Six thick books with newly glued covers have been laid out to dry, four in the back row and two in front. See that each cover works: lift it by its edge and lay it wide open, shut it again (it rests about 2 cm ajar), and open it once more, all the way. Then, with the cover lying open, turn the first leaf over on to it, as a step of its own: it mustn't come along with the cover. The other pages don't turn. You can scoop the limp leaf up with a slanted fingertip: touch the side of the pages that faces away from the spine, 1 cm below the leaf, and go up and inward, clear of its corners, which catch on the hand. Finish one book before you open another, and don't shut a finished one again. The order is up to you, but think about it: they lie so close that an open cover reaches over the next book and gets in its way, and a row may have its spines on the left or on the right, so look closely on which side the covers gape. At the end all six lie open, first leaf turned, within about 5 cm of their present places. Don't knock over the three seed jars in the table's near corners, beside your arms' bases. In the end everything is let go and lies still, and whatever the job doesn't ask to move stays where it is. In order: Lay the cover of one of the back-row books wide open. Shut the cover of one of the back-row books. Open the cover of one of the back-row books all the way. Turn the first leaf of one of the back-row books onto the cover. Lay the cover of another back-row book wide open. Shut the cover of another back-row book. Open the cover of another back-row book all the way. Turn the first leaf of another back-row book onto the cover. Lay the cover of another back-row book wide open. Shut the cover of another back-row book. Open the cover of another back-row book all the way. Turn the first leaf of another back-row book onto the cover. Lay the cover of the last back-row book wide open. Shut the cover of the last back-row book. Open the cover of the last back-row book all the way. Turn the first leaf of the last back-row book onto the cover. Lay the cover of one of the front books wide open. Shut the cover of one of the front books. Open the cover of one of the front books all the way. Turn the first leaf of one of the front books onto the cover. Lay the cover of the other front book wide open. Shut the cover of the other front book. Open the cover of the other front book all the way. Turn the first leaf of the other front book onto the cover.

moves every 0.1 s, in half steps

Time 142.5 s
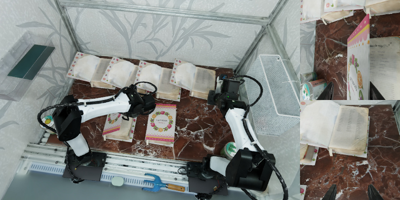C558 R587684373511571569599499485044 L462690361457574552584554492045

L458474509477508451500
L460478510481510449500
L464482513482514447500
L470490516486516447500
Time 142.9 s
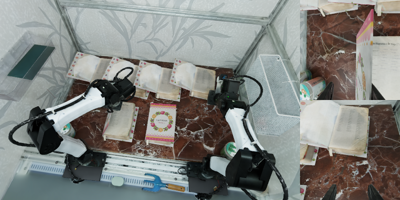C558 R587684373511571569599499485044 L450685362473586543594534492045

L476494520490518445500
L485498525495520447500
L489500527498522448500
L495502531502522448500
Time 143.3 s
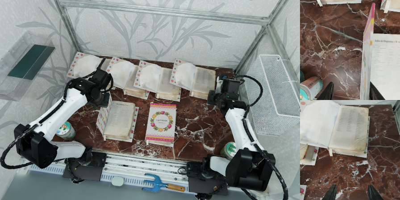C558 R587684373511571569599499485044 L439685363489593535599514493045

L496502537508522447500
L497506541513522448500
L495506546518522449500
L493508552523522450500
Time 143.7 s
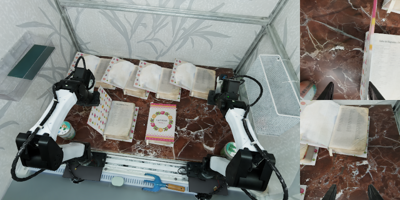C558 R587684373511571569599499485044 L431690365508595531600494495045

L490510558527520450500
L488516563531520452500
L487524566531518454500
L487526570535518457500
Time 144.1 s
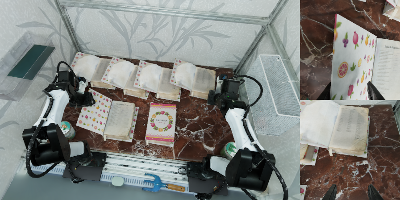C558 R587684373511571569599499485044 L424698368525591532596474498045

L488526572538516458500
L499506564536516470500
L503504563538514473500
L502500561539512475500
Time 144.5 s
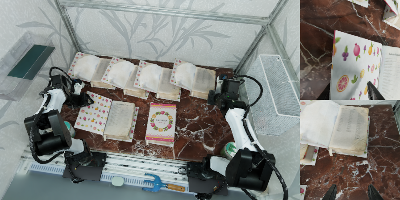C558 R587684373511571569599499485044 L421704373538586535592461497045

L500508557536508474500
L502502550533508480500
L505494548534508482500
L505490548534508484500
